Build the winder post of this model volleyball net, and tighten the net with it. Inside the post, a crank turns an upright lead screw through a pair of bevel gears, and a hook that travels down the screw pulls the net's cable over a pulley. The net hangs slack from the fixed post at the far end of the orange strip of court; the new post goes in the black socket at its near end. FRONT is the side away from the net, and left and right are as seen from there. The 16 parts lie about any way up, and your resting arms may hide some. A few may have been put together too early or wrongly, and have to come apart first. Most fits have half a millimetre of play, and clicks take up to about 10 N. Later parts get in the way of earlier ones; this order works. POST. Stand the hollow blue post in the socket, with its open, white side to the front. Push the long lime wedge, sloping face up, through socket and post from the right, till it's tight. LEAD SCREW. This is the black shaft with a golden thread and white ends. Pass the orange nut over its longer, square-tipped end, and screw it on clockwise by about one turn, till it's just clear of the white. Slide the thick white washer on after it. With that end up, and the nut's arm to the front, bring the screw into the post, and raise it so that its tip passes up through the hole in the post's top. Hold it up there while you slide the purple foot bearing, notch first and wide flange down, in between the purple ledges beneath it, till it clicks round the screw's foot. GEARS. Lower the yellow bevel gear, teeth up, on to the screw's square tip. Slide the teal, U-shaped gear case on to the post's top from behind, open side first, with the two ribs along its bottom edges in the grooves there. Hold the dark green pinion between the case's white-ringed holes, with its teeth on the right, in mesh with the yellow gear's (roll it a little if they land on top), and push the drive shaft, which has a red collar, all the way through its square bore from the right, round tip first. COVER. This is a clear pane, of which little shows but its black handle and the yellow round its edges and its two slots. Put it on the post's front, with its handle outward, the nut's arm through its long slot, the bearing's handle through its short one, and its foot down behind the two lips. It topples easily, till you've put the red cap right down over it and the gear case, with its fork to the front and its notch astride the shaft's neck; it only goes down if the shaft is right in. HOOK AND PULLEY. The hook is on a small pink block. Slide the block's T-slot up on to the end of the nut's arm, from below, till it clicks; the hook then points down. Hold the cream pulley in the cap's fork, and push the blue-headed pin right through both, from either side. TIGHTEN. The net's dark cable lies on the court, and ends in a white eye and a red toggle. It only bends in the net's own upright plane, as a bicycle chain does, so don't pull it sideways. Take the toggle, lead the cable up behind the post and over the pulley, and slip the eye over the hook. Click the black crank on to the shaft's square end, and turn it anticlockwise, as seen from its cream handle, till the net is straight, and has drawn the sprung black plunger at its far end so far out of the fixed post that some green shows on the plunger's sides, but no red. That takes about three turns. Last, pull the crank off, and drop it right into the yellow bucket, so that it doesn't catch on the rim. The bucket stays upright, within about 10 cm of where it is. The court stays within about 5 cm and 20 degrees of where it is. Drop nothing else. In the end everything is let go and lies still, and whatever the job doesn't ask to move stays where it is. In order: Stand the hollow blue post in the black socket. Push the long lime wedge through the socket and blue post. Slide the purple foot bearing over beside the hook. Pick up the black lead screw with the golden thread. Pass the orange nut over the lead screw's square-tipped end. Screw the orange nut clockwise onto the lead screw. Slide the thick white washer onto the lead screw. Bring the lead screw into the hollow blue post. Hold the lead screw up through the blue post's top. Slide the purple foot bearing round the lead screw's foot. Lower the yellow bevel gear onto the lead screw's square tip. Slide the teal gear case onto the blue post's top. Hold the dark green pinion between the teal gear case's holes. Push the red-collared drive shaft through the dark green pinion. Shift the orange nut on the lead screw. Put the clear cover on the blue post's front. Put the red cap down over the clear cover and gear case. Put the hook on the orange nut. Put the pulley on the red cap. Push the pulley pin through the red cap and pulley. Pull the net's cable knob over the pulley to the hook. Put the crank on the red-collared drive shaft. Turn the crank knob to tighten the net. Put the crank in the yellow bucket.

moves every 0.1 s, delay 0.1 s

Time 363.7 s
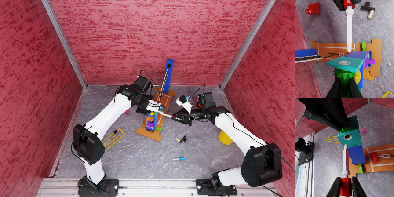C550 R534668357413547514532533589017 L508665368547585524469542415013

R493495510504501500490
R492494510504501500490
R492494511504501500490
R494492510504501500490
